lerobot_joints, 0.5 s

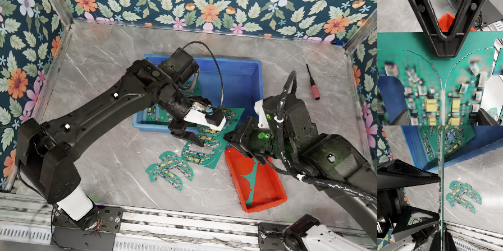R joints 39 65 66 -49 -17 69, 209 -72 244, 30 61 -73, -26 -68 -68, 2. L joints -36 102 88 -60 46 71, 235 -15 197, -27 -68 -68, -92 40 -3, 68. Camera -10 16 824, 38 2 -92, 10 -99 2
{"right_j1.pos": 39.5, "right_j2.pos": 64.7, "right_j3.pos": 66.1, "right_j4.pos": -49.2, "right_j5.pos": -16.9, "right_j6.pos": 68.8, "right_grip.pos": 2, "left_j1.pos": -36.1, "left_j2.pos": 101.6, "left_j3.pos": 88.4, "left_j4.pos": -60.5, "left_j5.pos": 45.9, "left_j6.pos": 70.7, "left_grip.pos": 72}

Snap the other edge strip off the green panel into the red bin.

{"right_j1.pos": 39.4, "right_j2.pos": 63.1, "right_j3.pos": 65.5, "right_j4.pos": -43.8, "right_j5.pos": -18.4, "right_j6.pos": 70.1, "right_grip.pos": 0, "left_j1.pos": -36.0, "left_j2.pos": 101.6, "left_j3.pos": 88.3, "left_j4.pos": -60.4, "left_j5.pos": 45.9, "left_j6.pos": 70.7, "left_grip.pos": 68}
